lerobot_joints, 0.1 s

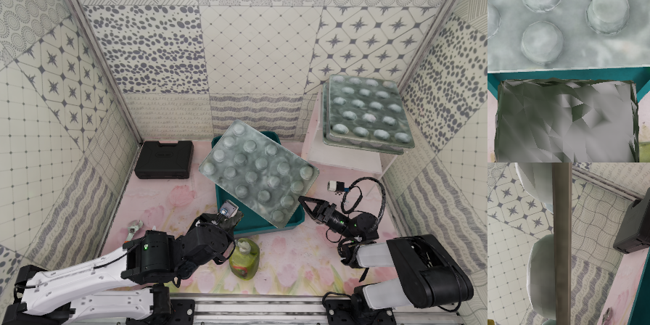R joints 9 83 11 85 -48 77, 280 -136 212, 55 82 15, 39 -10 -92, 4. L joints -75 51 59 -52 -40 -15, 167 110 276, 74 -37 -56, -57 -79 -23, 51. Camera -119 55 884, 64 0 -77, 0 -100 0
{"right_j1.pos": 9.0, "right_j2.pos": 83.2, "right_j3.pos": 10.9, "right_j4.pos": 85.5, "right_j5.pos": -47.8, "right_j6.pos": 76.9, "right_grip.pos": 4, "left_j1.pos": -74.7, "left_j2.pos": 50.8, "left_j3.pos": 58.6, "left_j4.pos": -52.5, "left_j5.pos": -39.6, "left_j6.pos": -14.9, "left_grip.pos": 55}

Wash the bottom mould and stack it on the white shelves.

{"right_j1.pos": 9.0, "right_j2.pos": 83.2, "right_j3.pos": 10.8, "right_j4.pos": 86.6, "right_j5.pos": -47.9, "right_j6.pos": 77.0, "right_grip.pos": 0, "left_j1.pos": -78.3, "left_j2.pos": 49.7, "left_j3.pos": 61.7, "left_j4.pos": -54.7, "left_j5.pos": -43.3, "left_j6.pos": -19.4, "left_grip.pos": 50}
